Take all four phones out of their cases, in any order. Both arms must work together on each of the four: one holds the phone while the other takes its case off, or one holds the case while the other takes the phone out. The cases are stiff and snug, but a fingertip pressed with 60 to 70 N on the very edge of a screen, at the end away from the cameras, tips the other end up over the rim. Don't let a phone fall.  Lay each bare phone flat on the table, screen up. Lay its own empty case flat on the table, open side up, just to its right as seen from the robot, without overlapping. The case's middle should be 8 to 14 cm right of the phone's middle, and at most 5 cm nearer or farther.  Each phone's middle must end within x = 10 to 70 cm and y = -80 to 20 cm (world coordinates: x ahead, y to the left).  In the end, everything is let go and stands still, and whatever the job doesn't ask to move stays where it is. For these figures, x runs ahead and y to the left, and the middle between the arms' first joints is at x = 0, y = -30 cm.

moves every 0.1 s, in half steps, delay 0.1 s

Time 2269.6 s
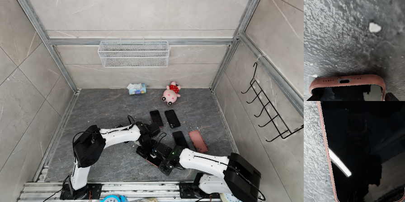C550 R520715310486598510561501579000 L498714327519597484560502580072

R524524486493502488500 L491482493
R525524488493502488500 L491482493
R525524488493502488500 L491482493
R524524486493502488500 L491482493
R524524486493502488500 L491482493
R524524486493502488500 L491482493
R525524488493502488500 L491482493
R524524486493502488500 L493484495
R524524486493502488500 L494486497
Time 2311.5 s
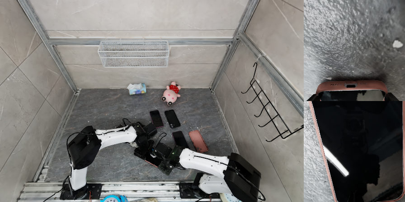C550 R520715310486598511561500579000 L495714327520597487549502587072

R548526474490502478500 L496512498
R548526474490502478500 L496512498
R548526474490502478500 L498510497
R548526474490502478500 L496510498
R548526474490502478500 L499504498499500503500
R548526474490502478500 L500496500502500499500
R548526474490502478500 L503490501
R548526474490502478500 L503486501502500496500
R548526474490502478500 L503486501
R548526474490502478500 L503486501
R548526474490502478500 L503486501
R548526474490502478500 L503486501
R548528474489502477500 L503486501
R548528474489502477500 L503486501
R548526474490502478500 L503488501
R548526474490502478500 L503488501
R548526474490502478500 L502490499
R548526474490502478500 L500492500
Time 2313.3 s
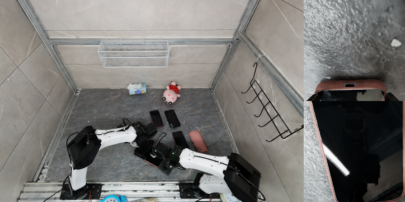C550 R520715310486598511561500579000 L495714327521597487549501587072

R548526474490502478500 L500494500
R548526474490502478500
R548526474490502478500
R548526474490502478500
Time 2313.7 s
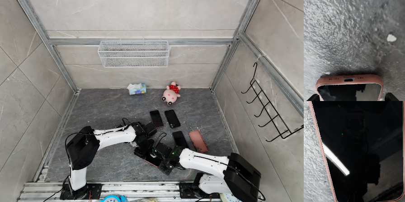C550 R520715310486598511561500579000 L495713327522597488549500587072

R548526474490502478500
R548526474490502478500
R548526474490502478500
R548526474490502478500 L501502495
R548526474490502478500 L503502489500502500500
R548528474490502478500 L504502491
R548528474489502477500 L501502495
R548528474489502477500 L504498495
R548526474490502478500 L504498495
R548526474490502478500 L504498495
R548526474490502478500 L504498495
R548526474490502478500 L503498498
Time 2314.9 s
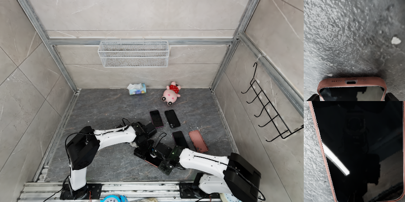C550 R520715310486598511561500579000 L495713327521597487549501587072

R548526474490502478500
R548526474490502478500
R548526474490502478500
R548526474490502478500 L499500503
R548526474490502478500 L498500504
R548526474490502478500 L498500504
R548526474490502478500 L498500504
R548526474490502478500
R548526474490502478500
R548526474490502478500
R548526474490502478500
R548526474490502478500
R548526474490502478500
R548528474490502478500 L499500503501500502500
R548528474489502477500
R548528474490502478500
R548526474490502478500 L500500504
R548526474490502478500 L500500504
R548526474490502478500
R548526474490502478500
R548526474490502478500
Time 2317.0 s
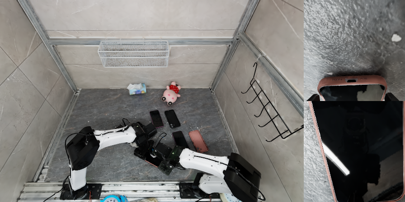C550 R520715310486598511561500579000 L495713327521597488549500587072

R548526474490502478500
R548526474490502478500
R548526474490502478500 L500506500498498501500
R548526474490502478500 L497512499497498502500
R548526474490502478500 L497514499
R548526474490502478500 L496516498496498505500
R548528474489502477500 L496520498494498506500
R548528474489502477500 L495522496494498506500
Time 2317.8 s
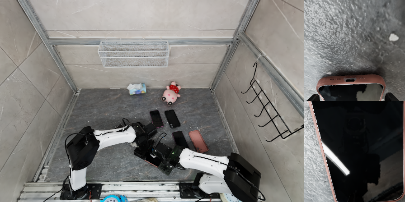C550 R520715310486598511561500579000 L496713327522597488549500587072

R548526474490502478500 L493526495494498506500
R548526474490502478500 L493522495494498506500
R548526474490502478500 L493522495494498506500
R548526474490502478500 L493520495494498506500
R548526474490502478500 L493520495494498506500
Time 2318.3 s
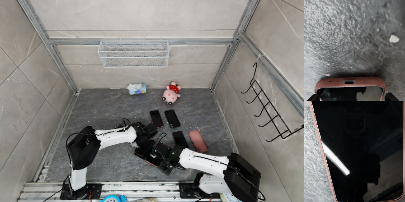C550 R520715310486598511561500579000 L496713327521597488549500587072

R548526474490502478500 L493518495496498505500
R548526474490502478500 L493518495496498505500
R548526474490502478500 L494516497496498505500
R548526474490502478500 L494514497
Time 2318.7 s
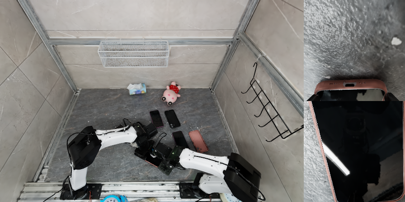C550 R520715310486598511561500579000 L496714327520597487549501587072

R548526474490502478500 L494512497
R548526474490502478500 L494512497
R548526474490502478500 L495510496
R548526474490502478500 L495510496
